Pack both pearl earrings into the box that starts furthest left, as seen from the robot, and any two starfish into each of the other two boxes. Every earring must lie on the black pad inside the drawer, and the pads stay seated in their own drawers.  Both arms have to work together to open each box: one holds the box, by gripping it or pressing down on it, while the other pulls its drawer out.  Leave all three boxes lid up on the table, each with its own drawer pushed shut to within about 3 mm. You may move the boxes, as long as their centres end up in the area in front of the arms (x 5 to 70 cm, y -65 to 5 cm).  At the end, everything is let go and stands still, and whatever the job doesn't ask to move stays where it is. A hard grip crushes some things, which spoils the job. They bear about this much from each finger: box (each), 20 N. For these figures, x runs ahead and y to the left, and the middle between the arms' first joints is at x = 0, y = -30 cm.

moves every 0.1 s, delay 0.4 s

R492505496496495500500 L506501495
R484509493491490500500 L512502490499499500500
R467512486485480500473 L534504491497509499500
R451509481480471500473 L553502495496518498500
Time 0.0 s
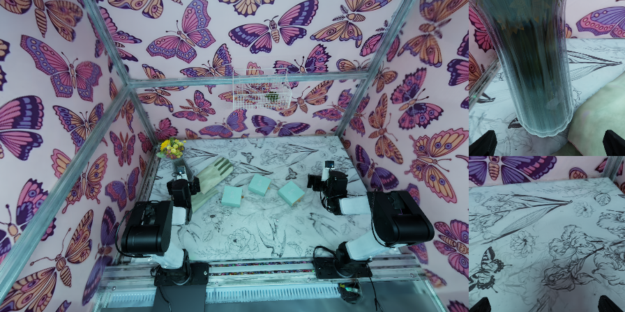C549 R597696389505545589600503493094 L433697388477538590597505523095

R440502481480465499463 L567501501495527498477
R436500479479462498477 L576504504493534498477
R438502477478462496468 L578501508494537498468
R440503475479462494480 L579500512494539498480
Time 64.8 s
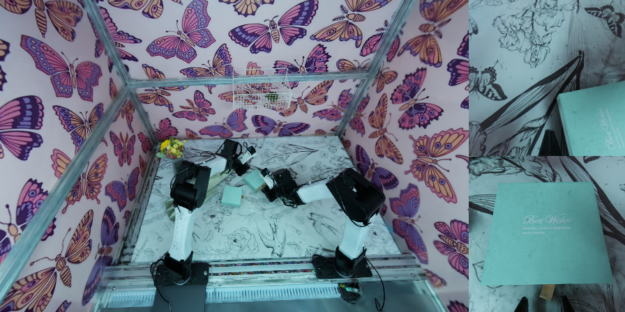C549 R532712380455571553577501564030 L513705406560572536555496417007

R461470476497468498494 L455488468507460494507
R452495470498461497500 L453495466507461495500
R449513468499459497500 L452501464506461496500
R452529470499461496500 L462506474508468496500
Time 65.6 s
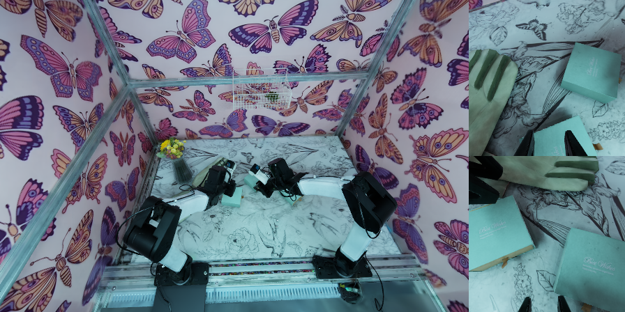C549 R515701371437572528542501591025 L490698378532563571592495462029

R491508498499496499500 L497519497498499502500
R494506497499496499500 L496514497
R494506497499497499500 L496512498
R494506497499497499500 L496513497
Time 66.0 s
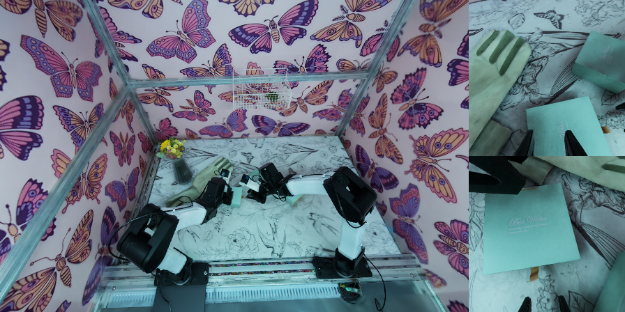C549 R510707368435574519530502595025 L487703375528563572594495467029

R494506497499497499500 L496513497499498502500
R495506497499497499500 L496512498499498502500
R498505497 L498507499
R500503498 L499501501
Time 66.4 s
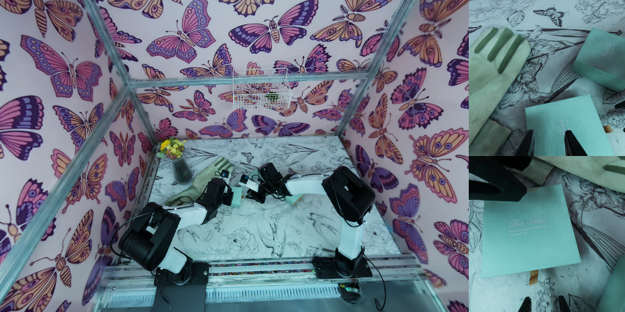C549 R509707368435574519530502596025 L487703375529563573594495467029

R501502499
hold
hold
hold
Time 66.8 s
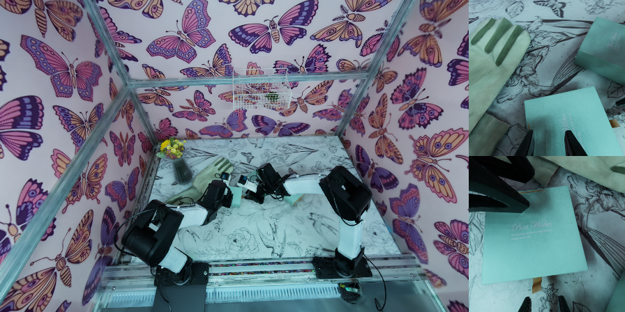C549 R508708368435574517527502596025 L487706374527564572594496467029

hold
hold
hold
R497500502500505500500 L501502500
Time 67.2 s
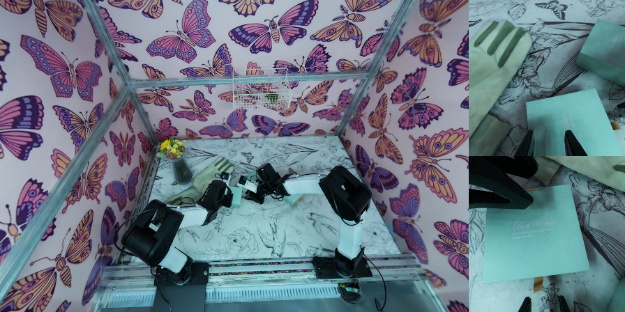C549 R508708367435575516527502596025 L487706375527563573595497468029

R494499505501510500500 L502502501501500499500
R491501504501512500500 L502506501
R490502505502513501500 L502508502
R492504506502511501500 L503507504503500498500
R495506507502509502500 L504503506505500497500
R499509504501505500500 L502510502502500499500
R502510501 L499517498499500501500
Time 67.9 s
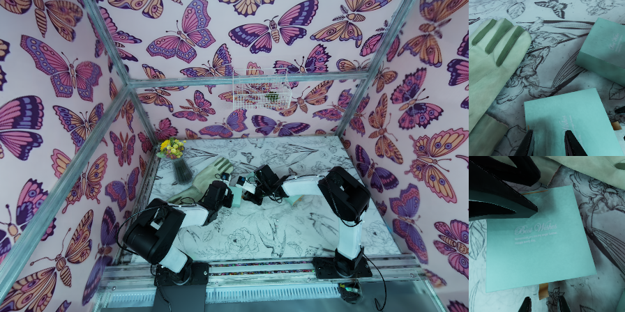C549 R505709366437575519532503595025 L487708375527564572595496468029

R502508499 L499514498
R502506499 L497513495497500502500
R502504500 L497513493496500502500
R503504501 L496513492495500502500
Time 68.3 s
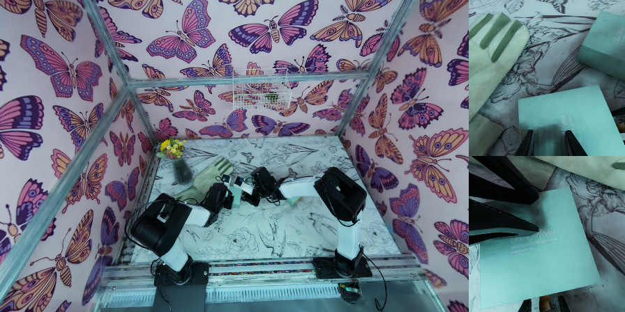C549 R504711367437575522536503593025 L488711376527561574595496468029

R503504501 L496513492495500502500
R503504501 L496514492495501502500
R502503501 L496513492495501502500
R501502501 L496513492495501503500
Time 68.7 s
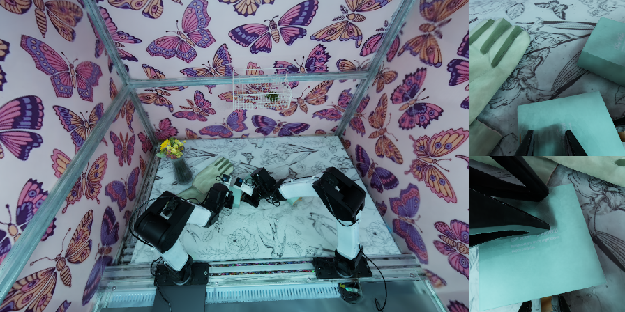C549 R504711367437575522535502594025 L488711377527560575595496469029

L497513492495500503500
L496513492495500503500
L496512493495500503500
L497511494495500503500
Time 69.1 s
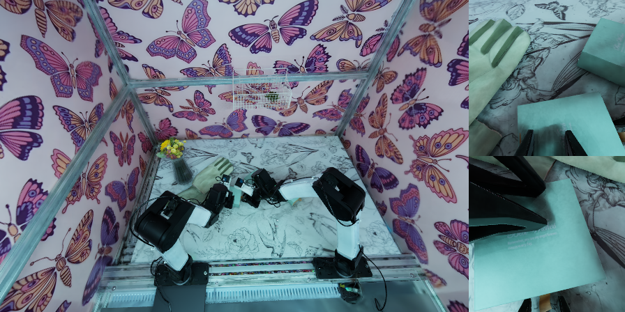C549 R504712367438575524537502593025 L488711377528559576595496469029

L497511494495500503500
L496511494495500503500
L496511494495500503500
L497511494495500503500
L497511494495500503500
L496511494495500503500
L496511494495500503500
L497511494495500503500
R500500499499499499483 L497511494495500503500
R500500499499499499483 L496511494495500503500
R500500499499499500492 L496511494495500503500
L496511494495500503500
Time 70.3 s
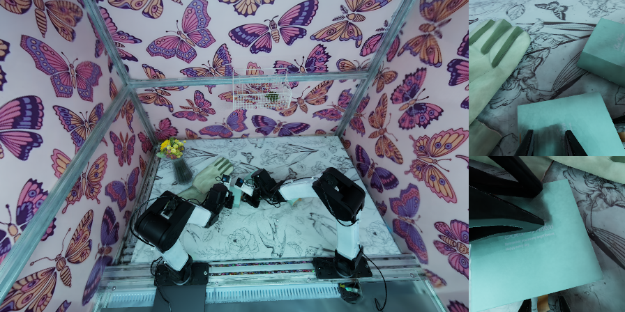C549 R504712367438575524538501593020 L488711377528559576595496469029

R504498499 L497511494495500503500
R508496497500498500500 L497511494495500503500
R518495495 L496511494495500503500
R527493492 L497511494495500503500
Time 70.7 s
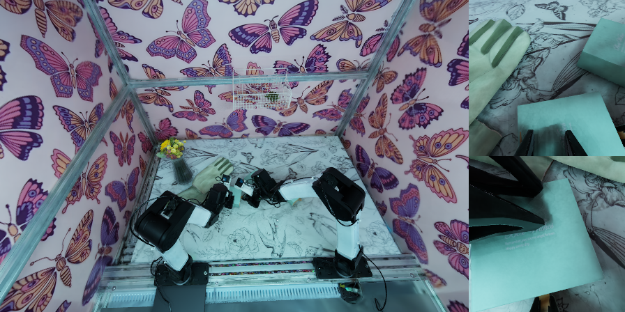C549 R505712367438574524538502593009 L488711377528559576595496469029

R534492490501497500500 L497511494495500503500
R537492491502497499500 L496511494495500503500
R531493495501499499500 L496511494495500503500
R524493498501500499500 L496511494495500503500
R515493501 L496511494495500503500
R510493501 L496511494495500503500
